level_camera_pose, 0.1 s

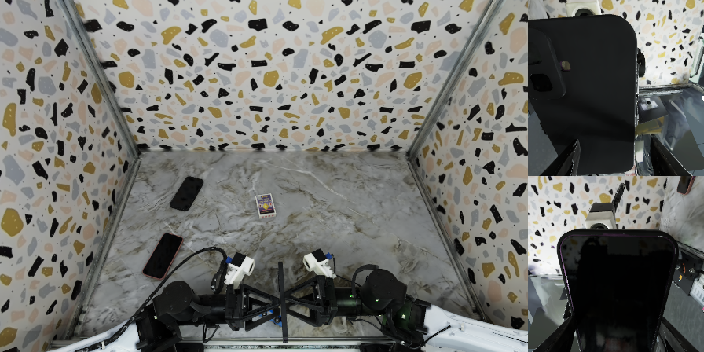R 63 642 204, -100 2 0, 2 100 -2, 74. L 27 625 188, 100 -9 1, -9 -100 -3, 60. Camera 889, 1 76 65, 100 -1 0
R516661301400502500502600498074 L507656297600491501491400497060

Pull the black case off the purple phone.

R516660301400500500500600499062 L506659297600494500494400499060
